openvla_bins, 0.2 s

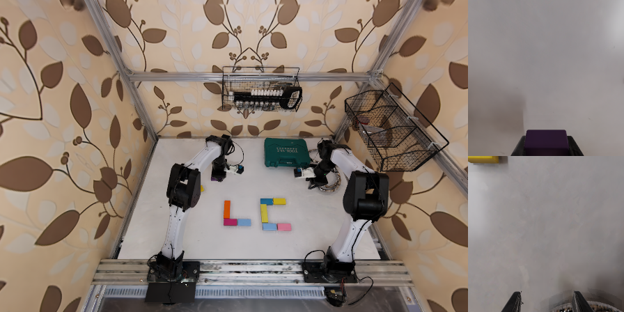R 369 133 941, -19 62 76, 1 -77 64, 40. L -69 108 971, -1 66 76, -5 75 -66, 29. Camera 889, -1 -63 -77

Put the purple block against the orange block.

128 128 128 128 128 128 109 144 142 119 128 128 127 0
